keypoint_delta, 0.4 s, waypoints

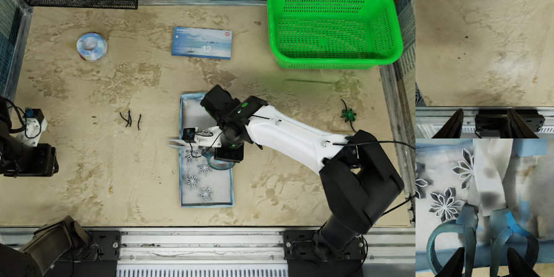R 52 825 242, -15 99 0, 8 1 100, 47. L -377 743 169, 0 100 -1, 100 0 0, 54. Camera 870, 1 95 31, 100 -1 0

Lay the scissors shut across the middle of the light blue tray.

R498499510503501530491499469 L500500500504500500495500500
